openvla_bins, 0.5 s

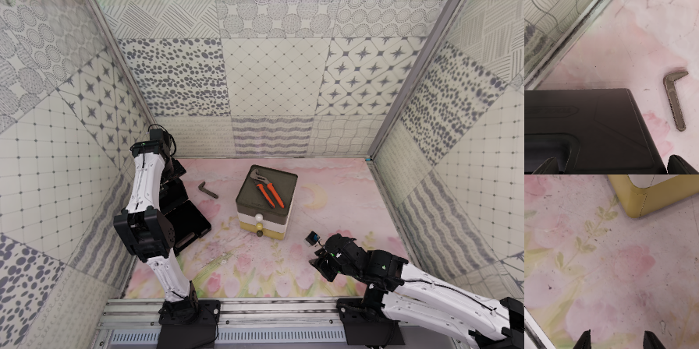R 183 291 725, -44 22 87, 66 -57 48, 36. L -366 21 829, -26 38 89, 73 -53 44, 75. Camera 878, 0 -64 -77

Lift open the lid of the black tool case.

128 128 128 128 128 128 101 126 128 127 128 127 128 204
